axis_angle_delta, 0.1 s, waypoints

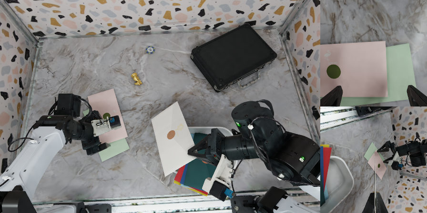R 152 -53 254, 5 79 -61, 27 58 77, 1. L 269 224 62, 15 -39 -91, -97 -25 -5, 85. Camera 51 38 828, 38 -2 -93, -5 -100 0

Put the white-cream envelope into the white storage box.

right position: -5.6 -5.4 -1.8; rotation: -0.73 0.36 -0.58 4.7; gripper: 0.0
left position: 1.5 0.0 0.2; rotation: -0.05 -0.85 0.53 3.1; gripper: 8.6
